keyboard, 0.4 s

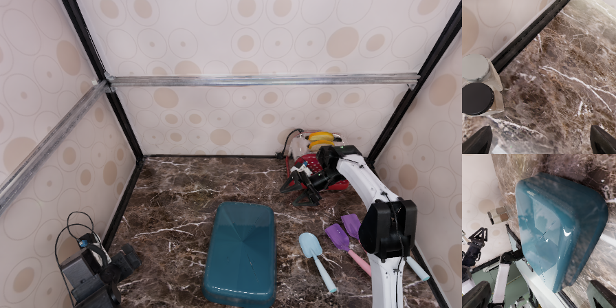R 192 677 450, -81 57 -15, 58 81 -6, 88. L -344 673 240, -29 69 66, 83 -17 54, 87. Camera 847, -2 72 70, 100 2 0

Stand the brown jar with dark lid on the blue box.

R> w1 i1 L> a25 f8 s25 k1 q8 j6
